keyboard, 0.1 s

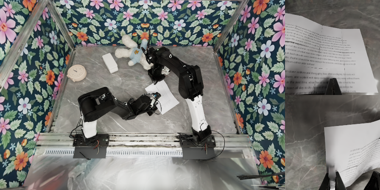R 83 837 533, -6 99 -12, 57 -7 -82, 8. L 93 874 398, 68 55 48, 57 1 -82, 0. Camera 906, 0 88 47, 100 0 0

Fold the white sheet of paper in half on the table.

R> x8
